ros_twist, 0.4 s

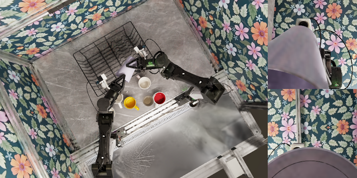R 337 -15 289, 38 93 0, -3 1 -100, 73. L 296 41 320, 49 -87 -7, 5 -5 100, 42. Camera 170 44 1216, 5 -2 -100, -48 -87 0

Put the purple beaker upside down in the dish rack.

right_twist: {linear: {x: 0.055, y: -0.026, z: 0.000}, angular: {x: -0.08, y: -0.12, z: -0.08}}
right_gripper: {position: 0.032}
left_twist: {linear: {x: -0.047, y: 0.080, z: -0.006}, angular: {x: 0.02, y: 0.06, z: 0.01}}
left_gripper: {position: 0.042}
